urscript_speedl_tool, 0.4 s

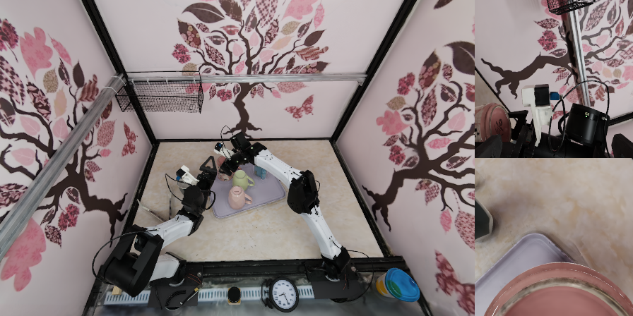R -60 758 594, -59 76 27, 44 2 90, 86. L -115 629 496, 16 -15 98, 27 -95 -19, 93. Camera 877, 0 76 64, 100 0 0

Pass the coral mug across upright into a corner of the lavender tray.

speedl(in_tool([0.124, -0.013, -0.094, 0.39, 0.44, 0.96]), a=5) # right
rq_move(69) # right
speedl(in_tool([-0.004, -0.004, -0.011, -0.02, 0.00, -0.04]), a=5) # left
rq_move(0) # left
